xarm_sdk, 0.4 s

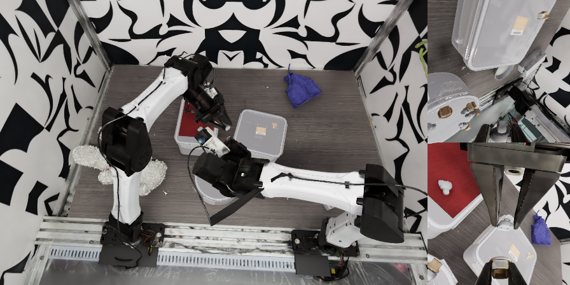R 249 5 196, 89 1 -46, 35 -66 67, 13. L 319 18 185, -28 -67 -69, 20 -74 64, 20. Camera -99 29 843, 47 3 -88, 5 -100 -1
right.set_servo_cartesian([249.4, 5.5, 196.0, 124.7, -35.9, 68.4])
right.set_gripper_position(118)
left.set_servo_cartesian([319.0, 17.7, 184.8, 136.8, 19.7, -2.6])
left.set_gripper_position(186)

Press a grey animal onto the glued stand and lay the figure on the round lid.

right.set_servo_cartesian([253.6, 3.5, 207.1, 123.1, -38.7, 67.2])
right.set_gripper_position(0)
left.set_servo_cartesian([307.2, 8.1, 191.2, 135.3, 24.9, -0.4])
left.set_gripper_position(0)
